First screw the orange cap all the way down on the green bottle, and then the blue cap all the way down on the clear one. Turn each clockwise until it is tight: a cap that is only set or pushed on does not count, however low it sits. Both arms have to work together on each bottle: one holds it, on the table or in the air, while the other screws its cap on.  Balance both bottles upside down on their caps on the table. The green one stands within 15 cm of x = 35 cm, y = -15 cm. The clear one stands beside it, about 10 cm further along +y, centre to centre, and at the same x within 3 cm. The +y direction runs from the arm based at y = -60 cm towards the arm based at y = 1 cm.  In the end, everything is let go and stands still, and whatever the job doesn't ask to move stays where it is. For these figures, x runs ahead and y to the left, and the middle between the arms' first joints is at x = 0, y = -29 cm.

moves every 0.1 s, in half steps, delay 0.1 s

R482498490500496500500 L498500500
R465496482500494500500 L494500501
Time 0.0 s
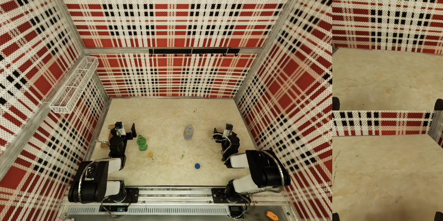C551 R601699373512526596599500487094 L442683372499508600600495501094

R442492468502490500500 L492500500
R429482461504488501500 L490500500
R437482463504490501500 L494500501
R441484462503492503500 L494500501
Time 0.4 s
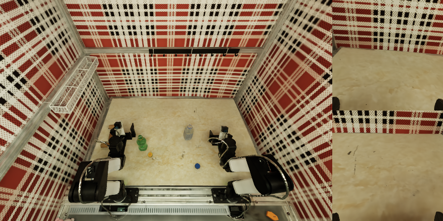C551 R591698368504526596600499496094 L441683372498508600600495503094

R439490460502492502500 L494500501
R434492456502492502500 L494500501
R432492458502492502500 L494500501
R433494460502492502500 L494500501
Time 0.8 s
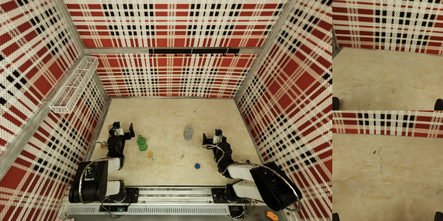C551 R576696361493524597600499508094 L439683372497508600600494503094

R435496461502490502500 L492500500
R437498463502490502500 L498500502
R436496467503488503500 L503500503
R431496468503486505500 L510500502
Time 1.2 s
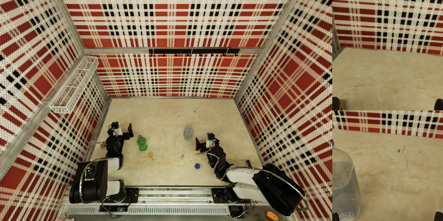C551 R562696355482524595598499519094 L437683372497508600600494503094

R428498472503484505500 L503498503
R423492477506480508500 L495498503
R418486482508480508500 L489498502
R413478487511478513500 L485498503
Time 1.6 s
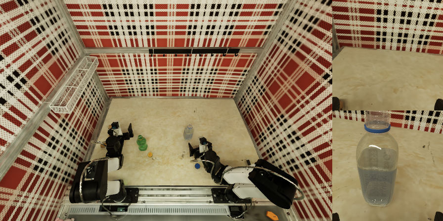C551 R552699349471526592595497531094 L437683372497508600600494503094

R407470487513474515500 L485496503
R406468489513472515500 L487496503
R401470486513470515500 L489492504
R394472486513468515500 L491490504503506503500
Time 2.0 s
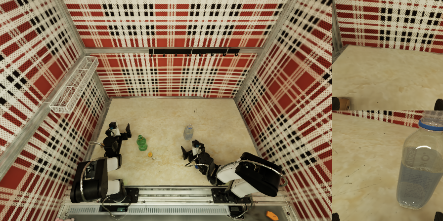C551 R538701346457524587590498544094 L433684372497509600600493504094

R393476484511466513500 L491490504503506503500
R395476485511464513500 L493488505503506503500
R393476484511464513500 L492486506504504501500
R393482482510462512500 L492486506504504501500
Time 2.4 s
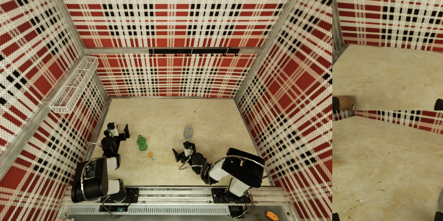C551 R525701345445522581582499557094 L431684371497510599600493504094

R391484484510462510500 L492486506504504501500
R391486484508460510500 L492486508503504503500
R391486484508460510500 L492486508505504503500
R398490481508462510500 L492484508505504503500
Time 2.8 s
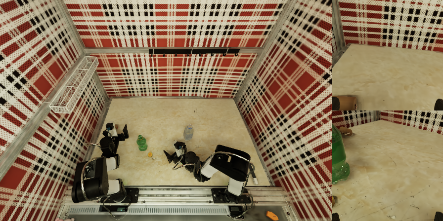C551 R507702343430518569570500571094 L430685371497510599600493504094

R410492480506466508500 L494482509505504503500
R424494481506470508500 L496476509507504504500
R436490484506474508500 L498476510507504504500
R448492486505478505500 L498476510507504504500
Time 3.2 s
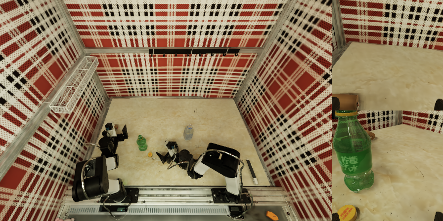C551 R497703342421516560561501580094 L429686371497511599600493503094

R456490486505482505500 L498476510507504504500
R460490487505484505500 L496478509507504504500
R464494488503486503500 L496478509507502504500
R468498489503488503500 L498478510508502502500
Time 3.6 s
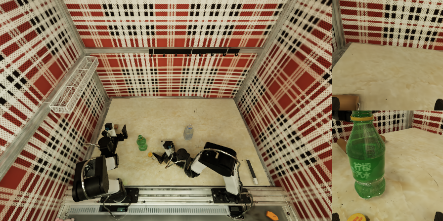C551 R491703341417514554554501584094 L428686371498511599600493503094

R469498491503488503500 L498476510507502504500
R469500491502488502500 L498476510507502504500
R473498492502490502500 L498476510507502504500
R479496491502492502500 L498480508506502501500
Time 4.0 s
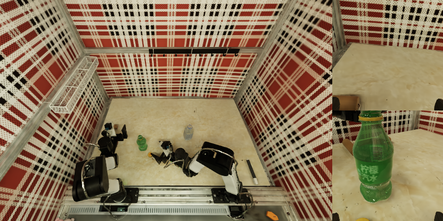C551 R489703341415513551551501586094 L428684372498510600600493503094

R485498493502494500500 L499486504
R487502493 L500494502
R487502493 L500496500
R487502493
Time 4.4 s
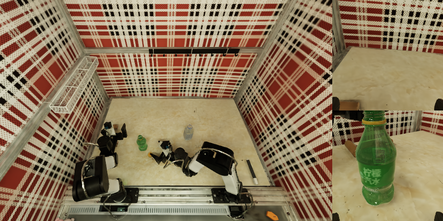C551 R488702341414512550550501586094 L428683372499508600600494502094

R489502493
R495500497
hold
hold
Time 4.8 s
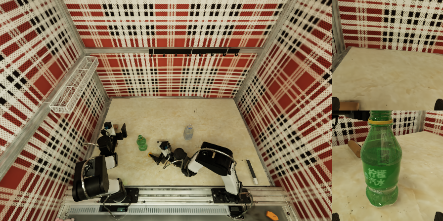C551 R487702340413512548549500587094 L428683372499508600600494502094

hold
R486502507502500502500
R473506510
R451510518503502507500
R438510521504502509500
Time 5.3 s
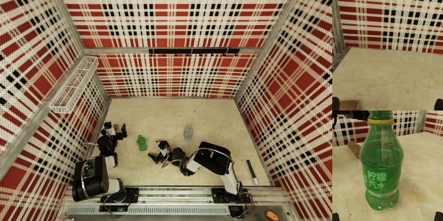C551 R484703341413511548548500588094 L428683372499508600600494502094

R453508516503502507500
R461502520503502507500
R468498522503504507500
R466500525503504507500
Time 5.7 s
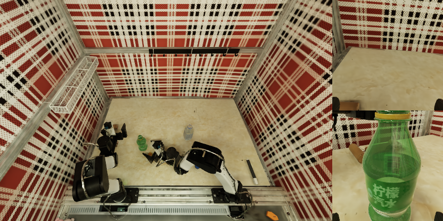C551 R475705343412508547547500588094 L428683372499508600600494502094

R472508522
R480510518
R482508516
R484506515500504500500
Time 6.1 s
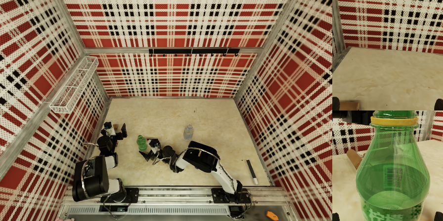C551 R469706347412505547547500588094 L428683372499508600600494502094

R489508514
R491510512
R491510512
R489508514500504500500
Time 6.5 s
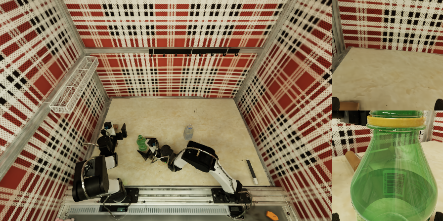C551 R466706348412504547547500588094 L428683372499508600600494502094

R493506511
R498506508
R503506507
R503504507
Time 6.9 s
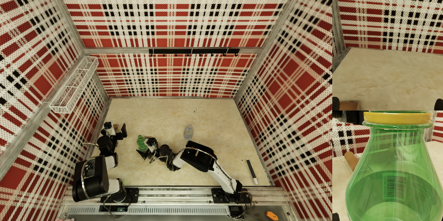C551 R465706349412504547547500588094 L428683372499508600600494502094

R503504505
R503504505
R503504505
R503504505
R503502503
hold
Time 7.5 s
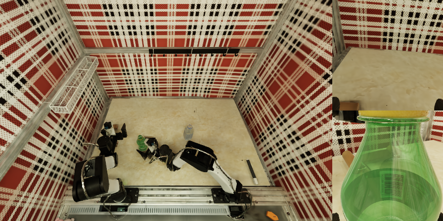C551 R465707349412505548548500588094 L428683372499508600600494502094

hold
hold
R500500500500500500460
R500498500500500500460
